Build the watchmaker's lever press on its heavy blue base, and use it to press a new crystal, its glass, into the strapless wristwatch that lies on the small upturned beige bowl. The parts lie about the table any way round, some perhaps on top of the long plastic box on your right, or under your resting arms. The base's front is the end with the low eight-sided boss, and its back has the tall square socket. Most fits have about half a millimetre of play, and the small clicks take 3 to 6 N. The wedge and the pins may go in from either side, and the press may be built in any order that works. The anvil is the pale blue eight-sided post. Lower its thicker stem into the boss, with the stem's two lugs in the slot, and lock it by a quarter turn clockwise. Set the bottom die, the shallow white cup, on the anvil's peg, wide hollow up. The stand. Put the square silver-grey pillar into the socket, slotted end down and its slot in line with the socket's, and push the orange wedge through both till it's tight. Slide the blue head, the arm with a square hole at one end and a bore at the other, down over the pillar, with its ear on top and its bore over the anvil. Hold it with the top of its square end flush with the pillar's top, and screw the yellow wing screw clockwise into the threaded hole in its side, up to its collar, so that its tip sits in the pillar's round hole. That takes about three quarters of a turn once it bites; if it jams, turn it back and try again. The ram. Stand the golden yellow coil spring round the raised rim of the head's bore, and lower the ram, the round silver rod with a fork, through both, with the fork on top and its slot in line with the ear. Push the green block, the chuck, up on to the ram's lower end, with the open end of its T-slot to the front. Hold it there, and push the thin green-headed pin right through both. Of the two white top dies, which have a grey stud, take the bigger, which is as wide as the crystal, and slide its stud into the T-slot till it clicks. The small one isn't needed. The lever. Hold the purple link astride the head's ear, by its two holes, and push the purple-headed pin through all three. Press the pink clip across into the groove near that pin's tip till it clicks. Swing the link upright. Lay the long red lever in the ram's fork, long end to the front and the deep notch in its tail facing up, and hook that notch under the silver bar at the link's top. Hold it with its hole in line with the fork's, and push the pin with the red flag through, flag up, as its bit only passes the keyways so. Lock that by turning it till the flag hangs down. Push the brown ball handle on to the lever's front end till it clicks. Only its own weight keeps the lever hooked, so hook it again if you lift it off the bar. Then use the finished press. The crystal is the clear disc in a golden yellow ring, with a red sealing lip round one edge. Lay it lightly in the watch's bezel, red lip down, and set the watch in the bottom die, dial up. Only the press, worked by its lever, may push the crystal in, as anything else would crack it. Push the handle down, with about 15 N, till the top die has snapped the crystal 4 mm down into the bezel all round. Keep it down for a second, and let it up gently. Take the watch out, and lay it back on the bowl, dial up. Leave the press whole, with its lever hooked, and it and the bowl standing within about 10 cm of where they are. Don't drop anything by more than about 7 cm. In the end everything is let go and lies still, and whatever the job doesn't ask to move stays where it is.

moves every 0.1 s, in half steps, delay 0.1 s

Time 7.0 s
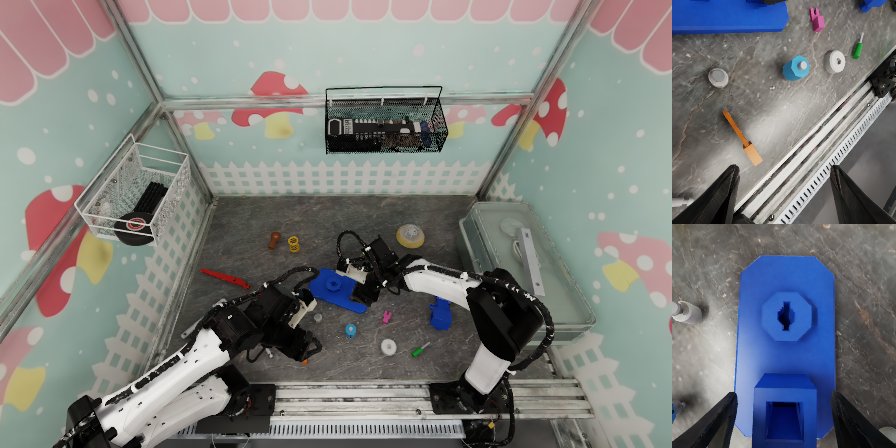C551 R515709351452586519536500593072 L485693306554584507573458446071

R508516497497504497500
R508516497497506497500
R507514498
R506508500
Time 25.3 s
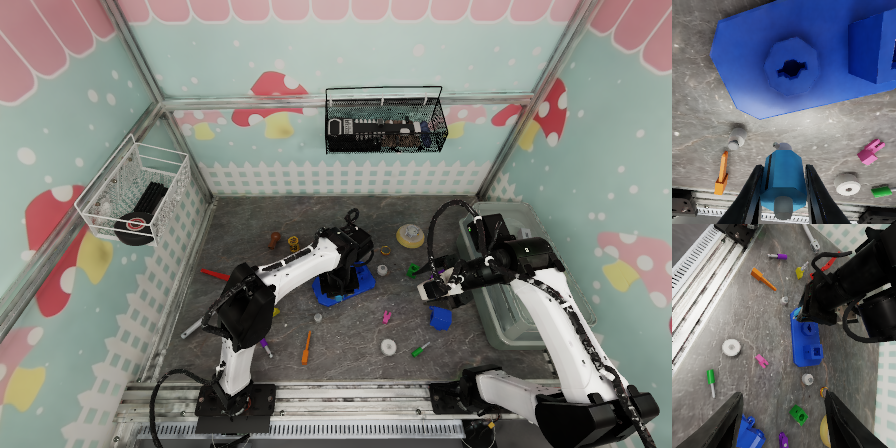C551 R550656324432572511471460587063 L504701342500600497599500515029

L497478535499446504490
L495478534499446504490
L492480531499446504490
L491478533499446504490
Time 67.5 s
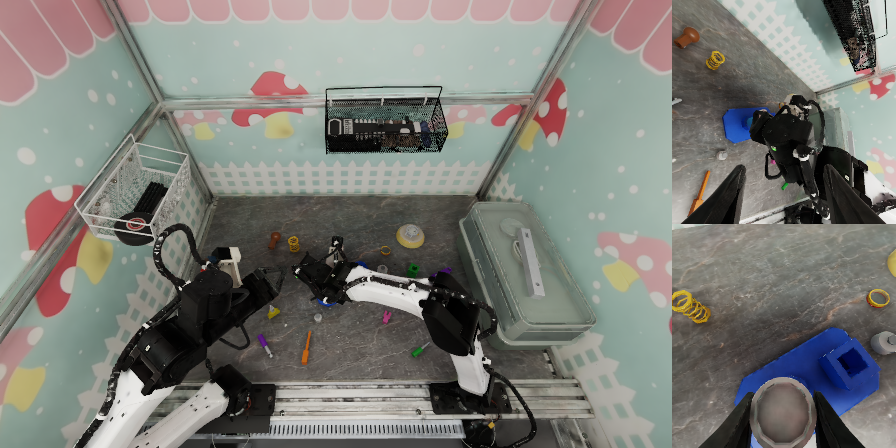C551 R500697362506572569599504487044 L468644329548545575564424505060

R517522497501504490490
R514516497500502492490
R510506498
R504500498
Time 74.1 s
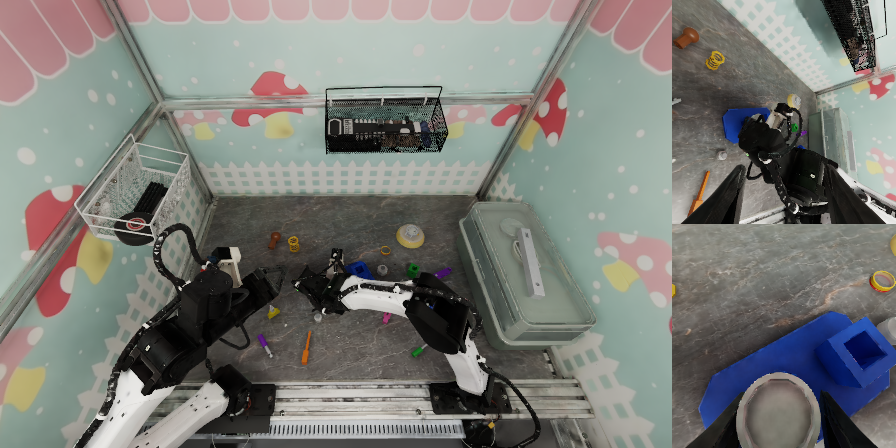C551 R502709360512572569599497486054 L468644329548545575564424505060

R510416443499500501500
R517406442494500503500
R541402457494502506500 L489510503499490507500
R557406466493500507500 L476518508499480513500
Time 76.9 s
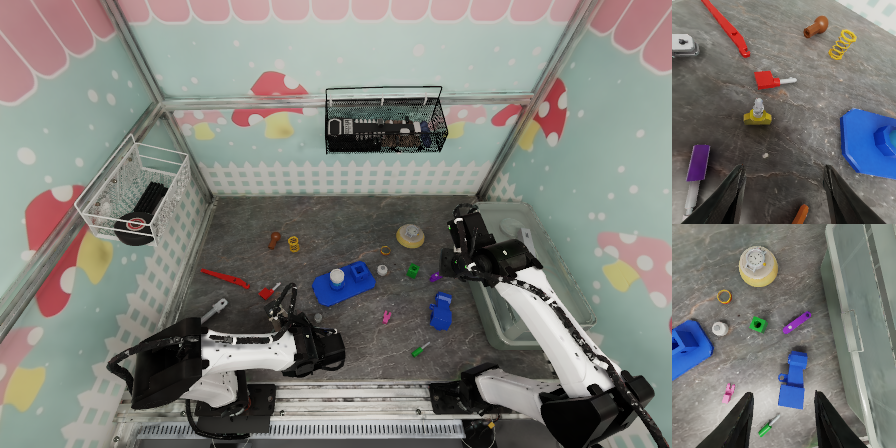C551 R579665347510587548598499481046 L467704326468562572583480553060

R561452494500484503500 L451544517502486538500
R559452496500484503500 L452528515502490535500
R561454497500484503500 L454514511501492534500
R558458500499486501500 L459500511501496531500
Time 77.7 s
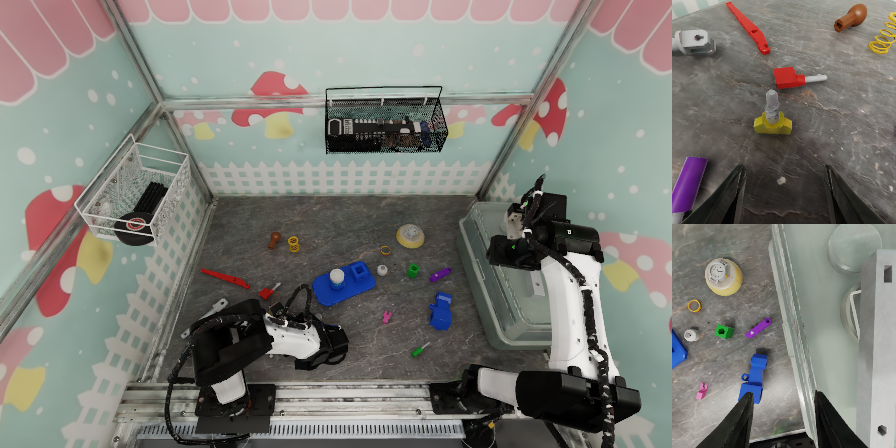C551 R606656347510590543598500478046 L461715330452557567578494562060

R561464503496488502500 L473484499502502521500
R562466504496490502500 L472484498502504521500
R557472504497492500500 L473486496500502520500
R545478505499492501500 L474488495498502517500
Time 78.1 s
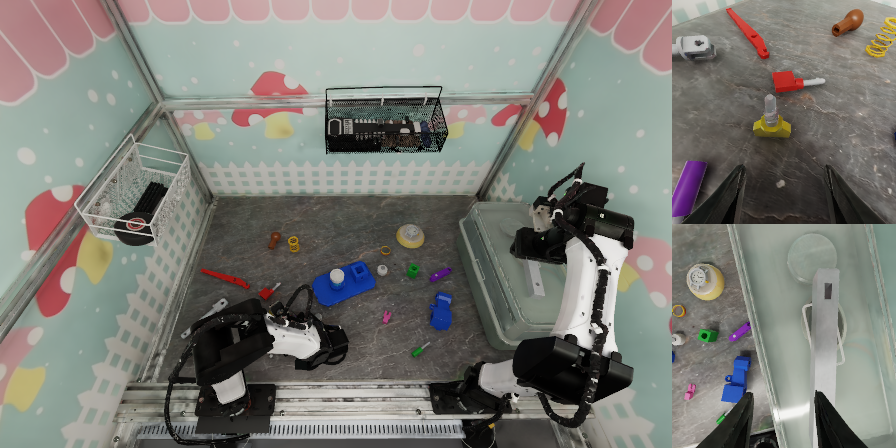C551 R618652348510591540597500476046 L461715330451555568579494562060

R535482503499492501500 L479492493498500514500
R527482506500494500500 L484496493496500510500
R520482505 L489500495497500506500
R509482503503494500500 L494502497
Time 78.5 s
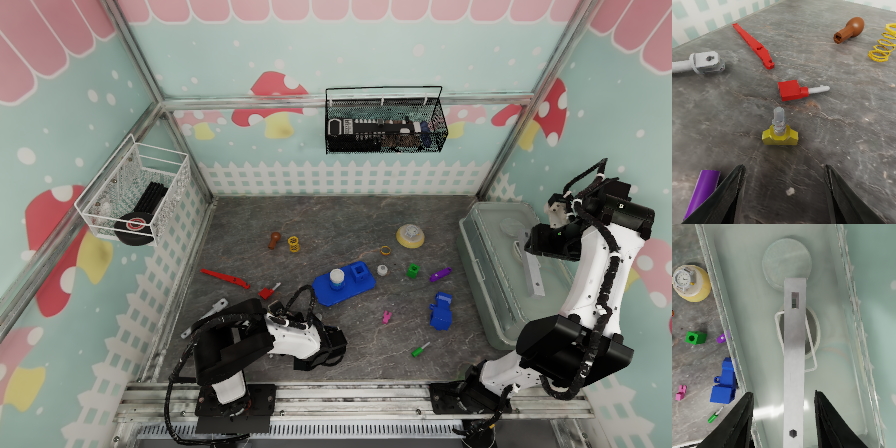C551 R627652349510593537597500475046 L459713330448552568579500561060

R504486504
R503490508503496500500
R504494510
R507494513501498501500
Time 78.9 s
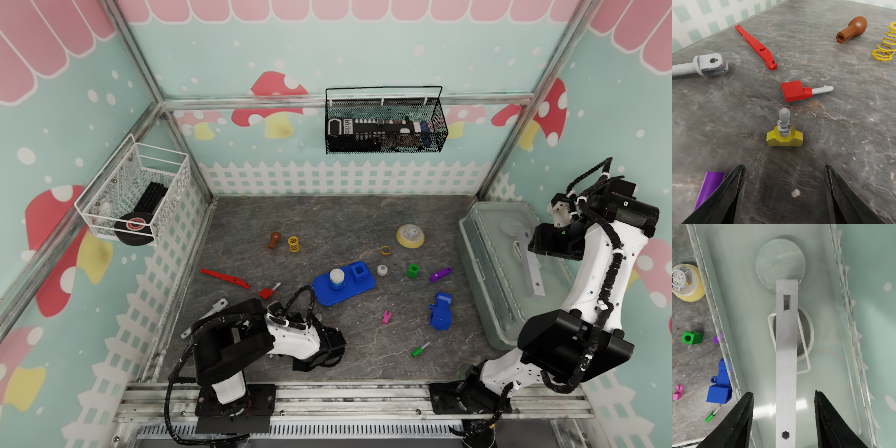C551 R629652349510593536597499475046 L458713329447551568579501561060

R509494511
R509490511503500500500
R504488507
R502484507
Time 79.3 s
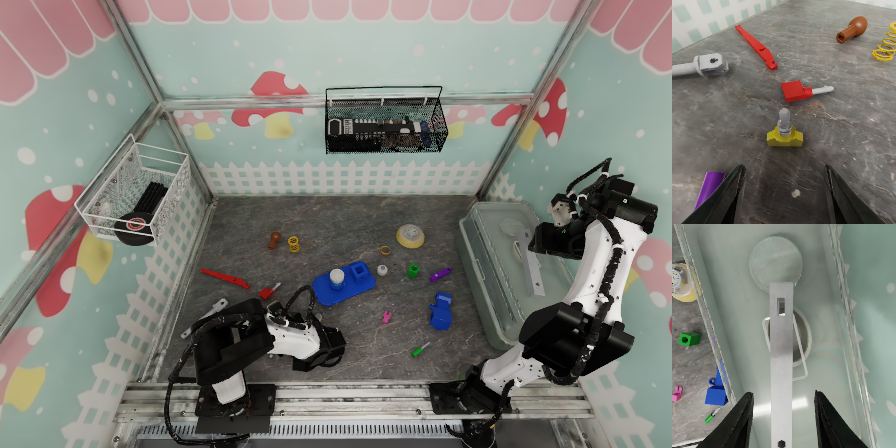C551 R631654350509594534597500475046 L458713329447551568579501561060

R500484503506498497500
R499484501506498497500
R499484501
R499484501
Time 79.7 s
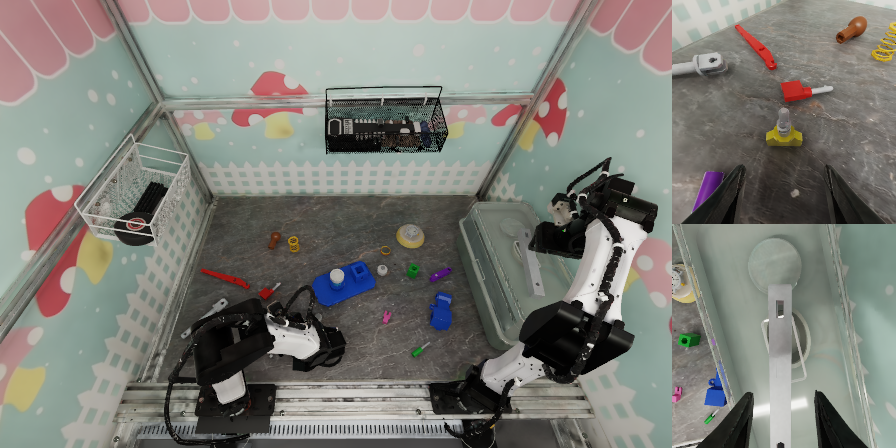C551 R631654351509594534597500474046 L458713330447551568579501561060

R499484501
R499486501
R497490500
R497494500
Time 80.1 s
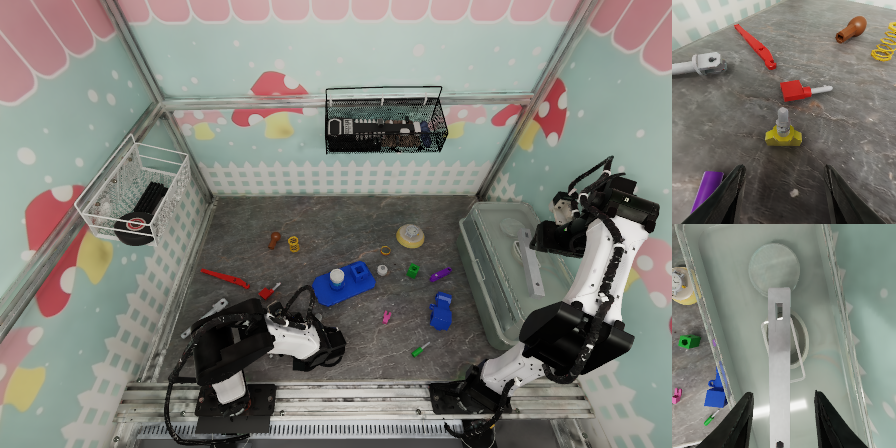C551 R632653351510593535597500474046 L458713330447551568579500561060

R496494499
R497494500
R497494500
R497496500
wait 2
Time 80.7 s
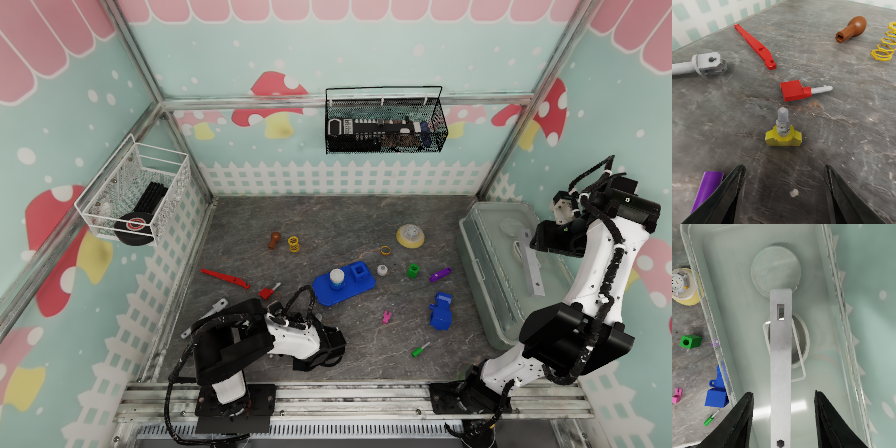C551 R631652351509593536597500475046 L458713330447551568579500561060

hold
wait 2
R505512513504500498500 L499510516500504497500
R509524525508500497500 L498520531501506496500
R509542531508500497500 L490524537503506497500
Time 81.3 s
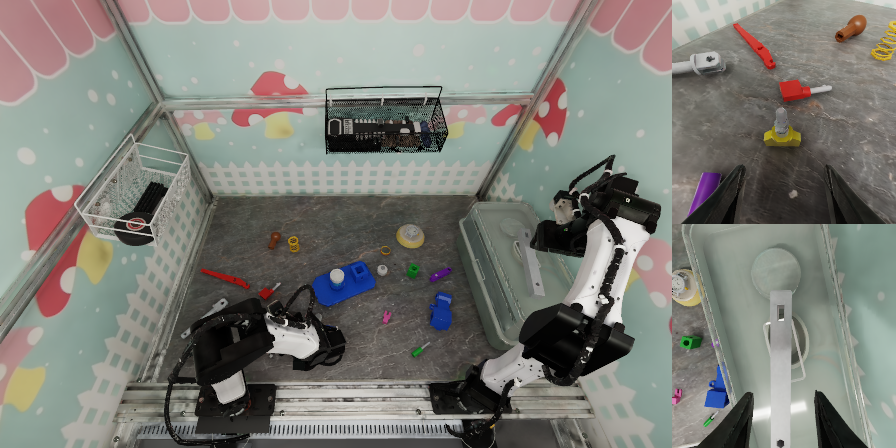C551 R631652351510593536597500475046 L458713330448552568579500561060

R508550530506500500500 L491520536504506498500
R506542528 L499512530506508500500
R505534524 L495506526507506501500
R502528521 L489502520507504501500
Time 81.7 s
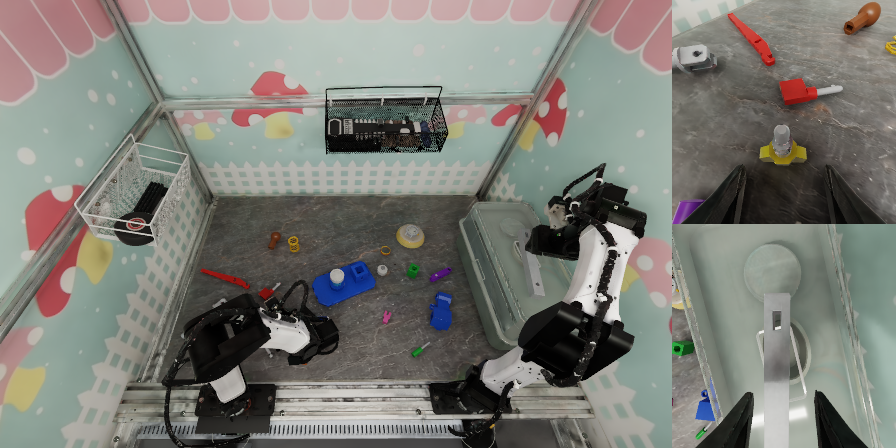C551 R633659354510592538597500475046 L455718334449554566579501561060

R499528516 L483502517506500503500
R498522514 L489498514506500503500
R497520511 L496496510506502503500
R496522510499502501500 L497496506506502503500
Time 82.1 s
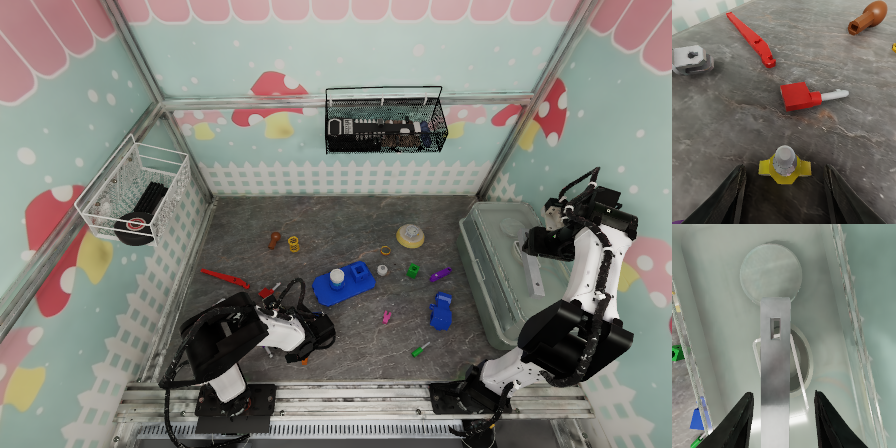C551 R633662355510592539597499475046 L453719336448554566579501562060

R494524506 L499496504506502503500
R494528506497502503500 L497496503506502503500
R496526504 L497496503506502503500
R497518503 L497496503
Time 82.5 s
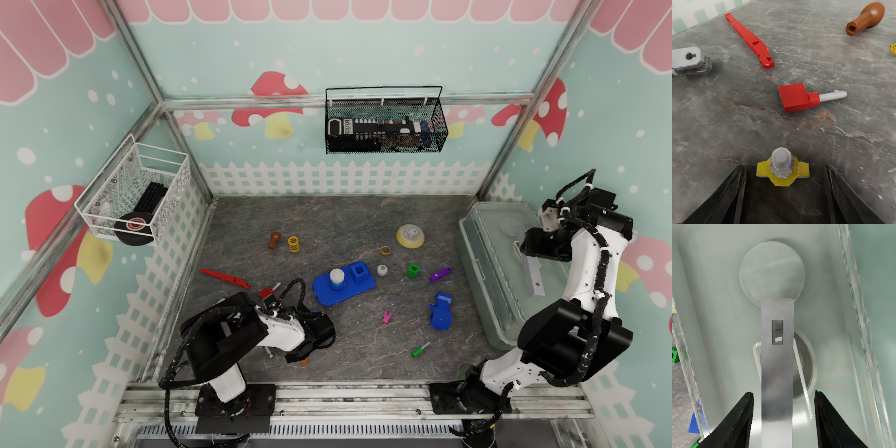C551 R633664356510592539597500475046 L453719336448554567579500561060

R496512504 L500496503
R496512504 L500496503
R496512502
R496512502
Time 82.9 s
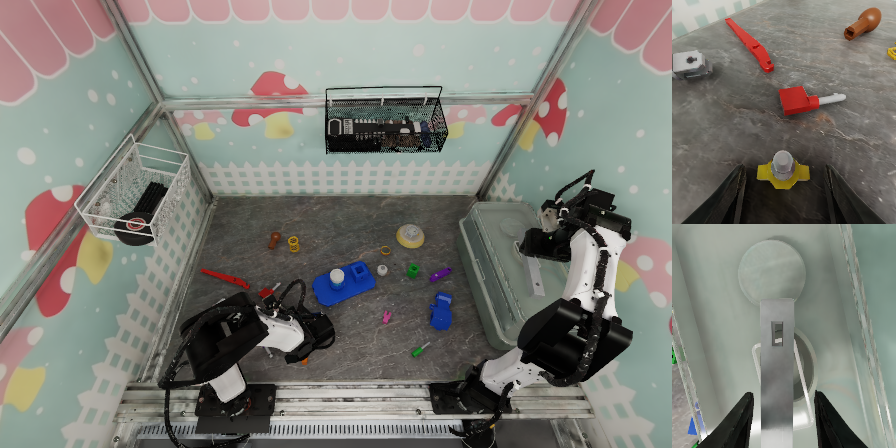C551 R633664356510592539597500475046 L452719337448552568580500561060

R497510500
R499504501
hold
hold
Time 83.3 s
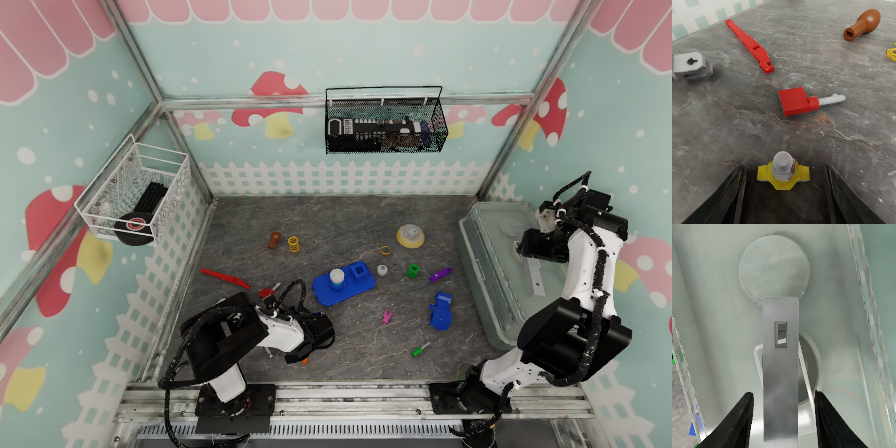C551 R632666357509592538597501475046 L452718337448552568580500560060

hold
hold
hold
R501502499497500500465 L501502499500500500465
R501502499499500501465 L501502499500500500465
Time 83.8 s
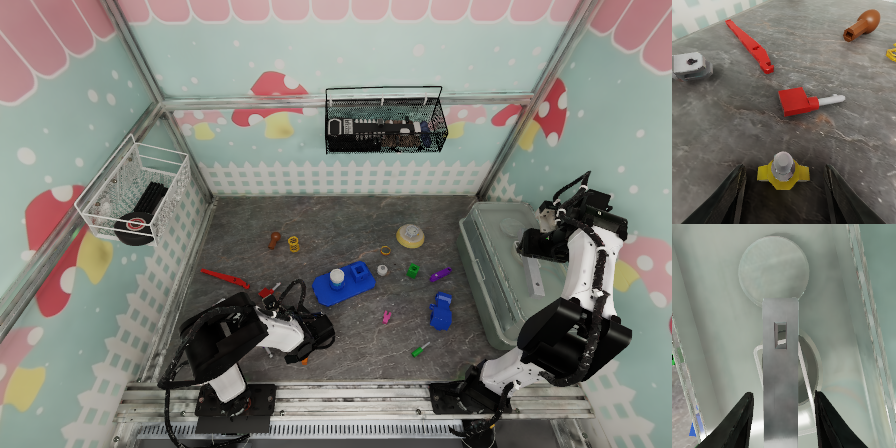C551 R632666357510592538597501474039 L452718337448552568580500560053

R501502499499500501480 L500502500500500500480
R501502499499500501488 L499502499500498500489
R500500500500500500487 L500502500500498500489
R500502500499498501487 L500500500500500500489
hold
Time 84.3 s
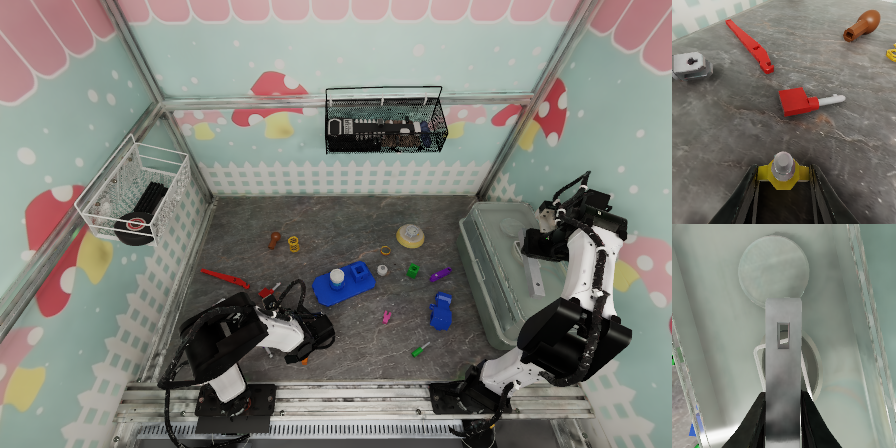C551 R632666357510592538597501474024 L452718337448552568580500561037

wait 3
R497488494497500503490 L496482496496500504490
R493476487494500503490 L491464492490502507490
R491456489 L496454490483506503490
R494438492 L504450490474508498490
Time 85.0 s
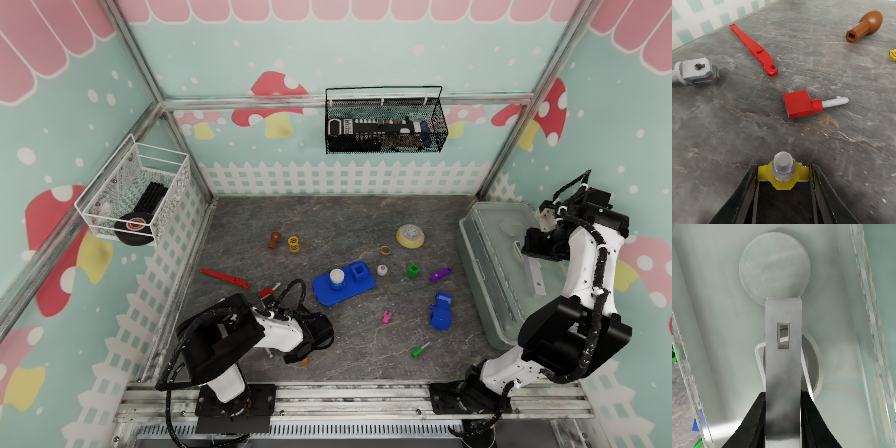C551 R632665356508593536597501474024 L451717336447552567580502561037

R503428503506500497490 L517458483460512492490
R509432508510500493490 L526466478449514490490
R504456504507500496490 L543472472444516486490
R503476503 L556476468444516483490
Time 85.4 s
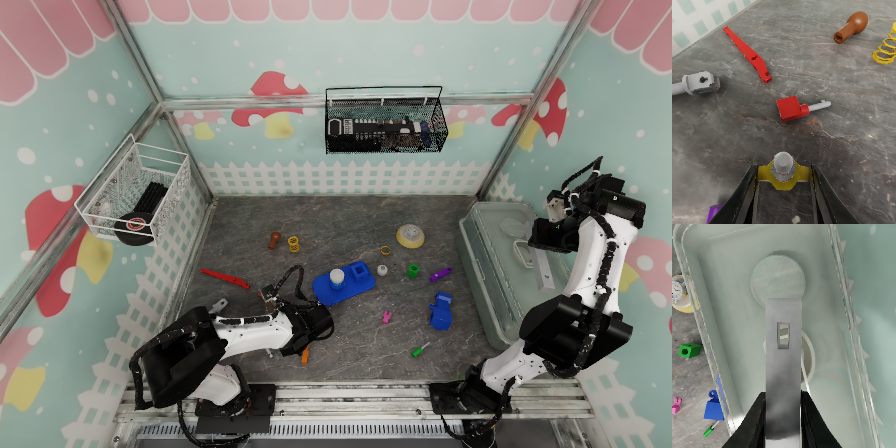C551 R632656356508593536597501475024 L454708336453560564582504557037

R501486501 L571484463444518483490
R504488504 L580486460444518480490
R506484506507500496490 L559496465457514487490
R507482507508500494490 L564500462456514488490
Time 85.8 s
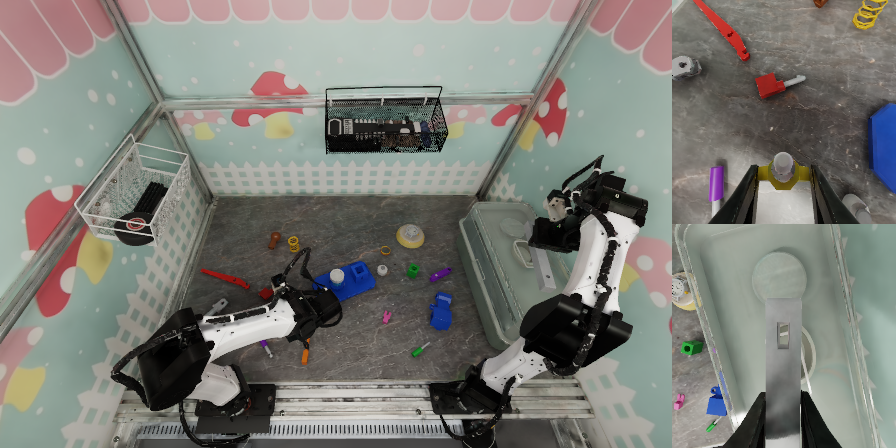C551 R632655356507593535597502475024 L465703334464579550587508550037

R506484508508500494490 L571502460456516488490
R506486506507500496490 L570498467462514488490
R506486506507500496490 L580496468463514484490
R504488504506500497490 L581498464460514484490
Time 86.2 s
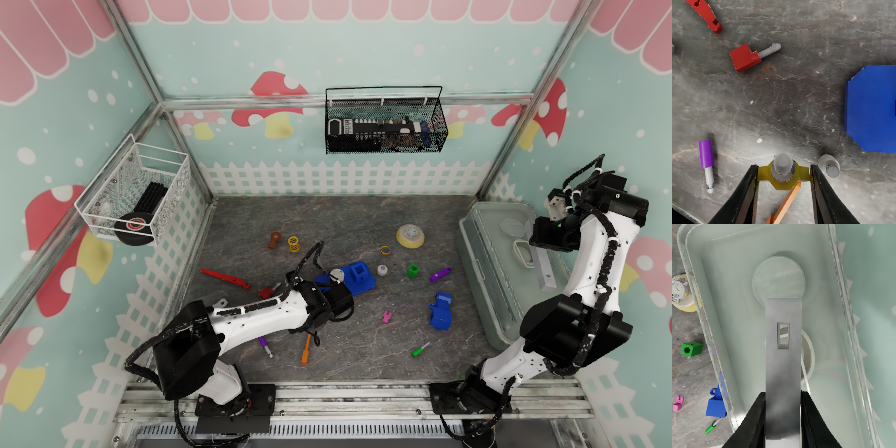C551 R632655356508593536597501475024 L475702331471587539590511543037

R503490503 L577500466461514485490
R500492500 L583500463460514484490
R500496497 L585500460459516483490
R500496497 L577500463463514484490
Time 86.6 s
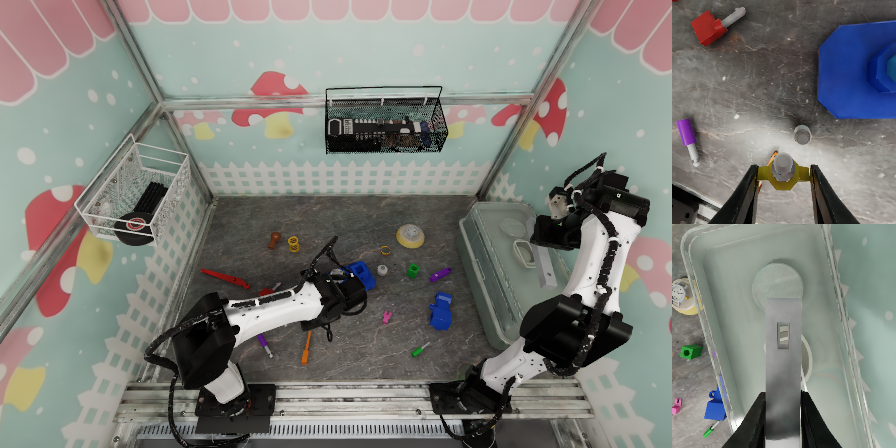C551 R632654357509592538597501475024 L486702328478594526592512536037

R499496499 L584500461460516484490
R497496497 L587500458456518483490
R496498499 L576500464463516484490
R496498499 L578504461460516481490
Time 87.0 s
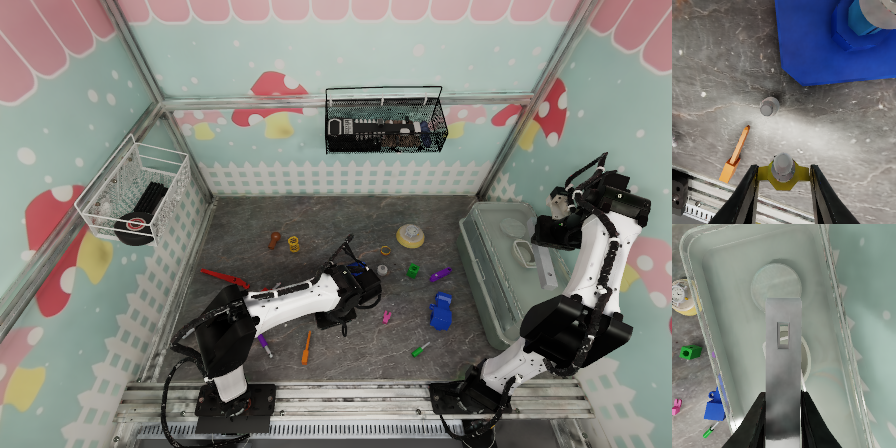C551 R633654357509592538597501475024 L498702325485598512595511529037

L582506457454518481490
L591512460451520479490
R499504501 L591516462450522477490
R499504501 L570520464451520479490
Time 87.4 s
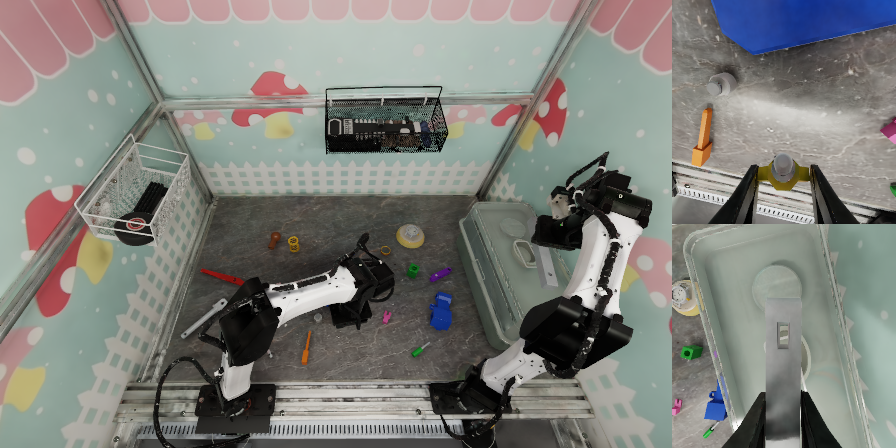C551 R632653357510592539597500475024 L510705322493600496598508520037

L557520469454520478490
R500504500 L542522476461516480490
R500504500 L532522487466512481490
L527528492474508484490
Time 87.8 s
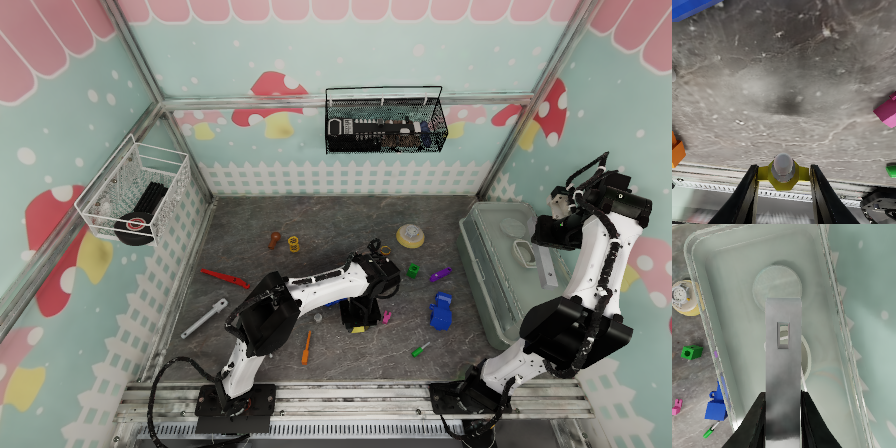C551 R632653357510592539597501475024 L517709320497598480599505512037

L527532495481506485490
L525526497488504486490
L521526495490502488490
L515526493490500490490
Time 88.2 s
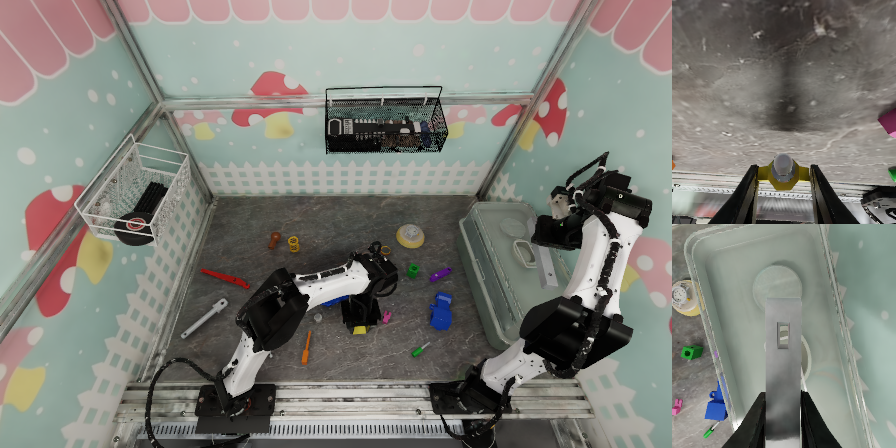C551 R632653357510592539597501475024 L518713320499596473600503508037

L511530491490500493490
L510528493491500495490
L510522493493500493490
L510518493493500493490
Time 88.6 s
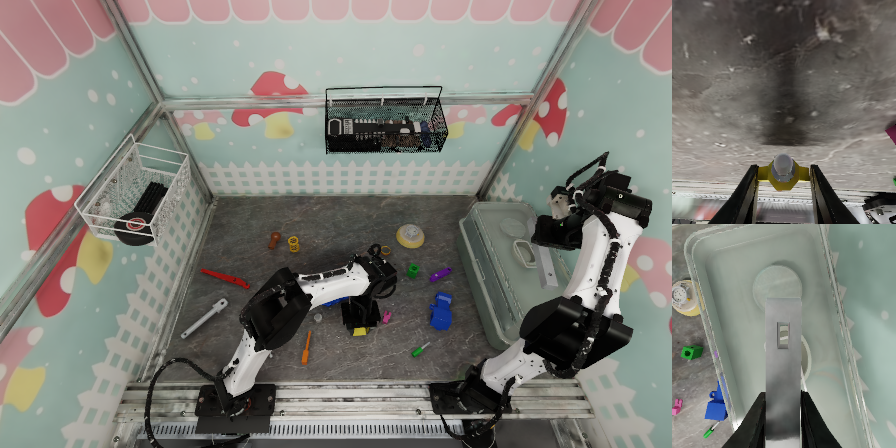C551 R632653357510592539597501475024 L518717320500596472600502508037

L508518491491500495490
L508518491491500495490
L507520490490500496490
L505516489490500496490
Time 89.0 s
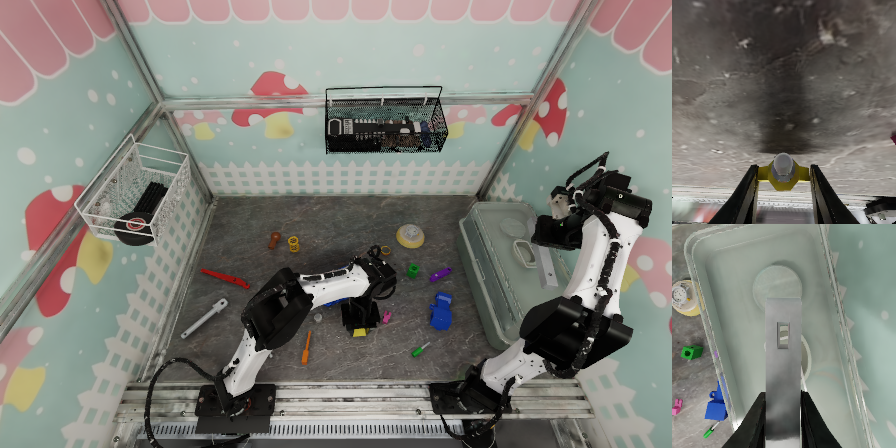C551 R632653357510592539597501475024 L518718320500596472600502508037

L507512490491500495490
L508508491491500495490
L508506491491500495490
L508506491491500495490
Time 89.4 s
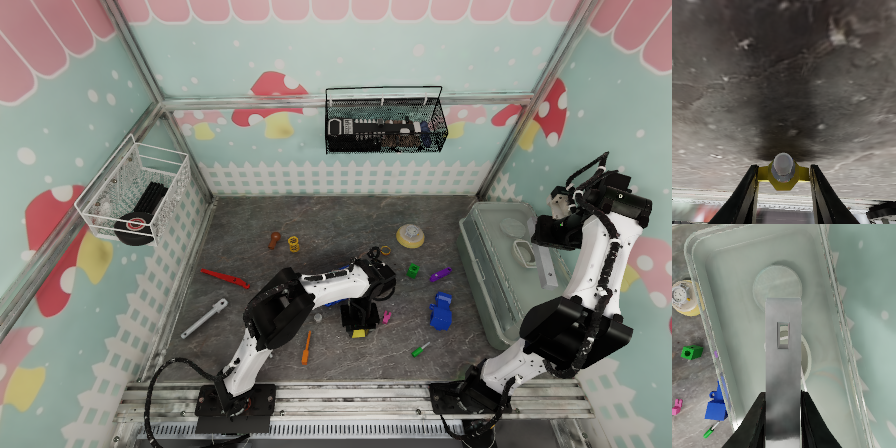C551 R632653357510592539597501475024 L518720319499596472600503508037

L508506491491500495490
L508504494493500496490
L506504494496500496490
L504502496
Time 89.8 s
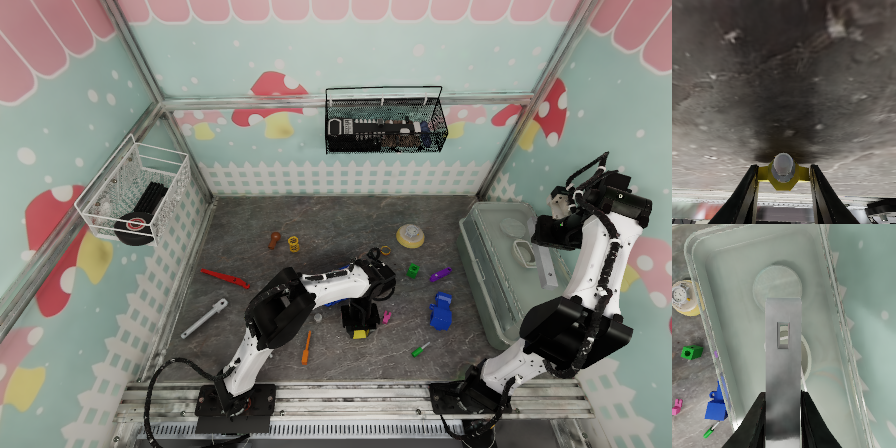C551 R632653357510592539597501475024 L519720319501595469600502508037

L504498498
L500498500
hold
hold
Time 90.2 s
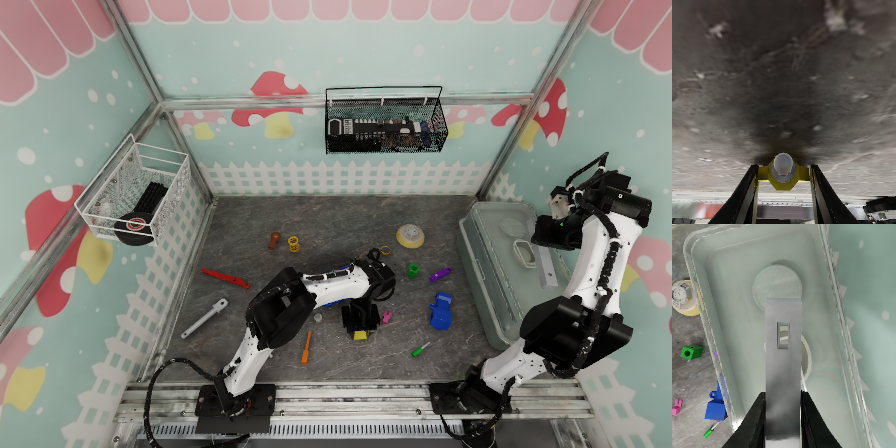C551 R632653357509592539597501475024 L519721318502595468600501508037

hold
R497486494497500503490 L499496501500500500514
R493470490496500504490 L499496501500500500511
R494448494501500501490 L499496501500500500508
R496430502510498496490 L497494500
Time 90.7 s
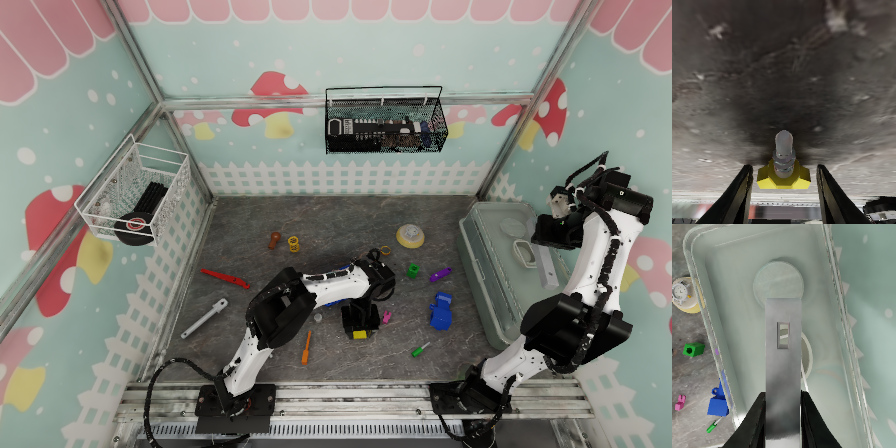C551 R632652357508593537597502475024 L519721318502595468600501508048

R476428513517496494490 L496486499497500503500
R460434525521492495490 L491476497
R434462526518490504490 L493462504
R413478525517486508490 L497450511
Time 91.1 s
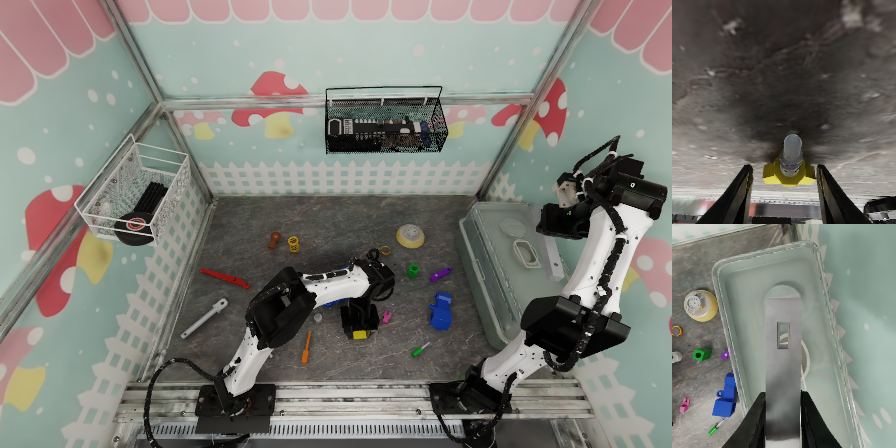C551 R630643359509590543597501478024 L518720318500594467600502508048

R413482516517490508490 L502442516
R412484505517490508490 L503444517504500498500
R415486502517492508490 L502446516508500497500
R418492499514492508490 L502450516510500496500
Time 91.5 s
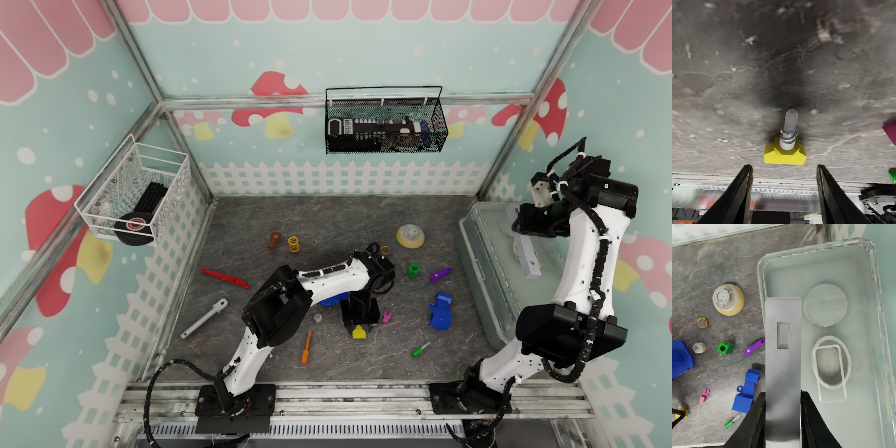C551 R616646361500590544599507486024 L518715320501594467600502508048

R416500498512492511490 L498448517515500493500
R418504496512492511490 L498446520520498491500
R421504493510492512490 L496448521522498491500
R421506491510492512490 L483444517525496491500
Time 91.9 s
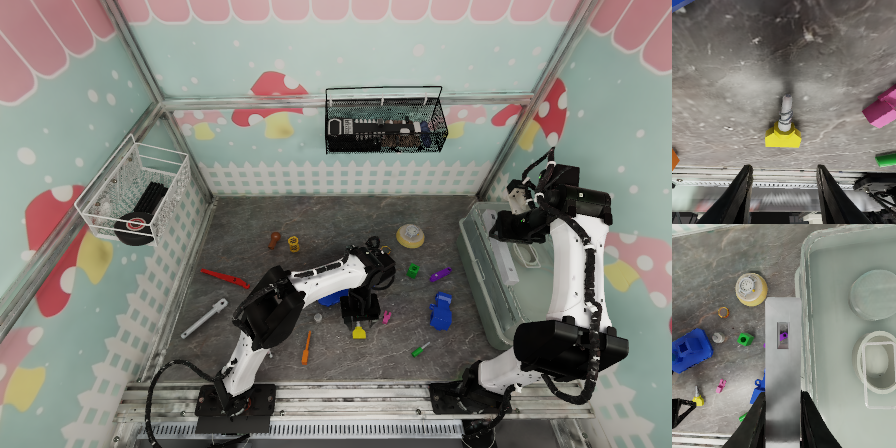C551 R604649359493590543599512492024 L519710321503595470600499509048

R421506491509492514490 L472444515530496492500
R420508488507492515490 L465442514531494491500
R420510485505490515490 L459434511534492488512
R422512483505490515490 L452432510535490489512
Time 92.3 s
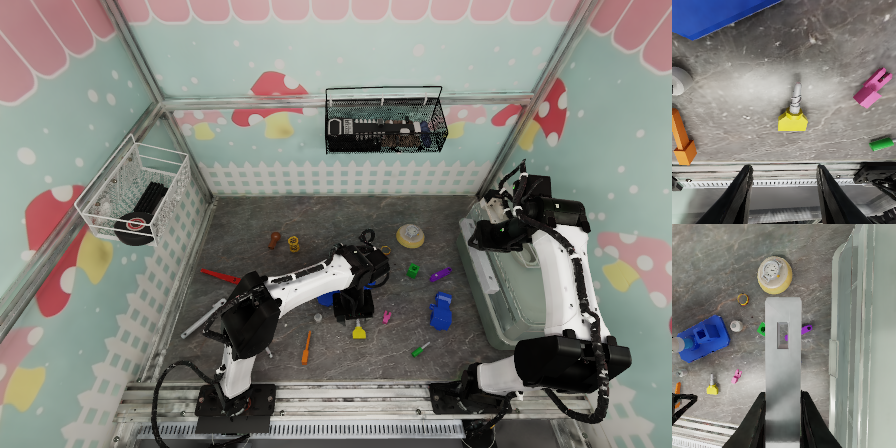C551 R591655356484590540598518499024 L515702322507598480599494508048

R420514482503490517490 L446432507535490489508
R420516479502490518490 L444432507535488489500
R422516478500490520490 L439436503532488489500
R423518476500488520490 L438440501531488491500
